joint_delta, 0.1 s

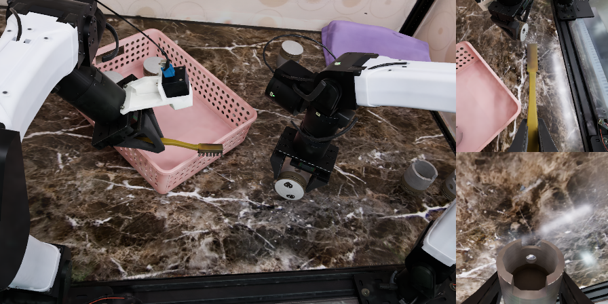R joints 43 94 64 -60 0 72, 203 -116 67, -2 -1 -100, -49 -87 2, 55. L joints -11 70 61 -74 45 80, 178 147 193, -6 -70 -71, -100 8 0, 10. Camera -251 195 703, 61 -23 -76, -13 -97 19

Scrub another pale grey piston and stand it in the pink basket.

R498497467555501596459 L500500500500500500490
